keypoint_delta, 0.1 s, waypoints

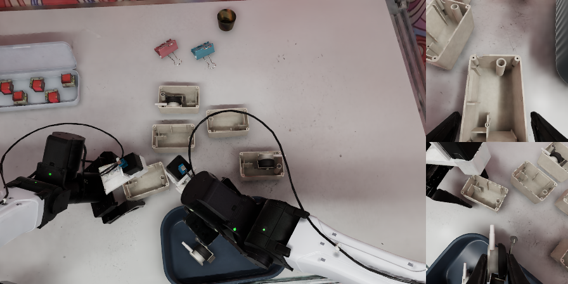R -14 755 189, -43 81 40, 69 0 73, 21. L -148 849 243, 66 71 23, 35 -2 -94, 77. Camera 878, 2 93 38, 100 -2 0

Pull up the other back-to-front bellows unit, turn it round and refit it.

R505497491515490538509491514 L541465519436552483428542490
